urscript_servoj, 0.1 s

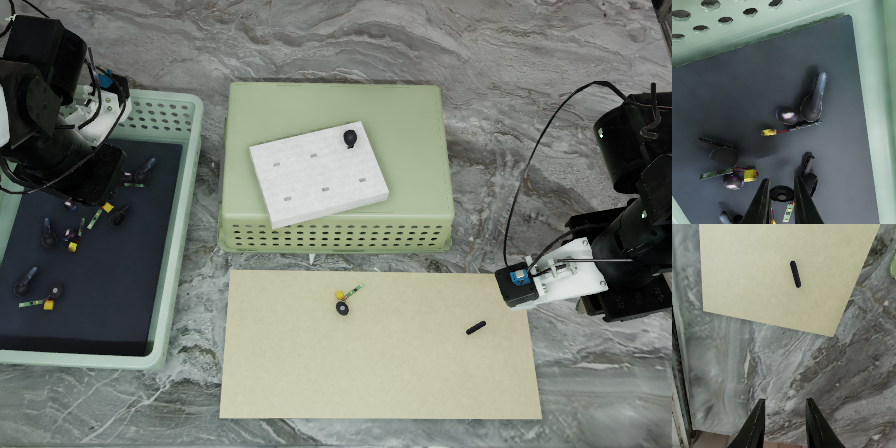R joints 5 77 58 -70 1 -95, 213 -285 117, 0 0 -100, 98 19 0, 30. L joints -8 106 71 -44 3 11, 369 244 48, 17 -8 -98, -34 -94 2, 17. Camera 4 9 712, 43 -6 -90, -3 -100 6
servoj([0.0954, 1.3508, 1.0086, -1.2217, 0.0145, -1.6618]) # right
rq_move(174) # right
servoj([-0.1376, 1.8580, 1.2410, -0.7637, 0.0581, 0.1964]) # left
rq_move(210) # left

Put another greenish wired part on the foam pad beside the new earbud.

rq_move(175) # right
servoj([-0.1301, 1.8568, 1.2263, -0.7077, 0.0559, 0.2131]) # left
rq_move(247) # left
